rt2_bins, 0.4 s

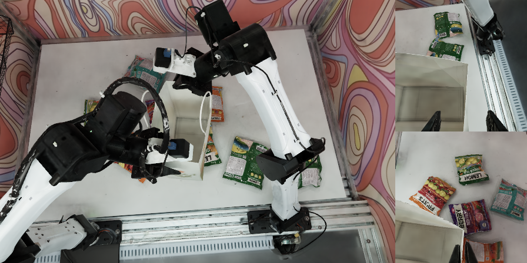R 345 -12 321, 5 68 -73, 100 -4 2, 4. L 152 -1 320, -10 -70 -71, -99 14 0, 44. Camera 31 -43 890, 31 -2 -95, -7 -100 0

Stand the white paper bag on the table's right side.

0 128 128 128 128 128 128 250 128 132 149 127 125 127 133
